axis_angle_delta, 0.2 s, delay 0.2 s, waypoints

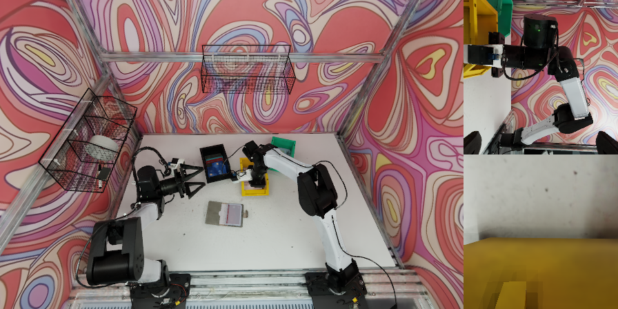R 398 -43 21, 5 13 -99, 100 6 6, 0. L 314 170 211, 34 -94 -4, 3 -3 100, 91. Camera -130 61 878, 64 -1 -77, -1 -100 0

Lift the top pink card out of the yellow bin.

right position: 1.3 0.1 0.0; rotation: -0.12 0.99 -0.11 0.7
left position: 0.0 0.0 0.0; rotation: 0.98 0.21 0.02 0.4; gripper: 9.1
